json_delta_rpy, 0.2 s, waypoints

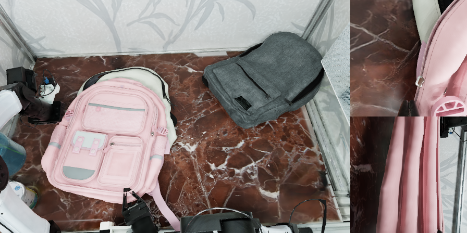R 142 115 65, 89 43 -13, 11 7 99, 42. L 407 370 66, 28 -8 -96, -3 -100 8, 0. Camera -7 -26 789, 48 0 -87, -4 -100 -2

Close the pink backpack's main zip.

{"right": {"position": {"x": 0.0, "y": -0.1, "z": -0.2}, "rotation": {"roll": -0.1, "pitch": 0.0, "yaw": 0.0}, "grip": 0.01}, "left": {"position": {"x": -0.7, "y": -0.9, "z": -0.6}, "rotation": {"roll": -0.6, "pitch": 0.2, "yaw": -0.3}}}
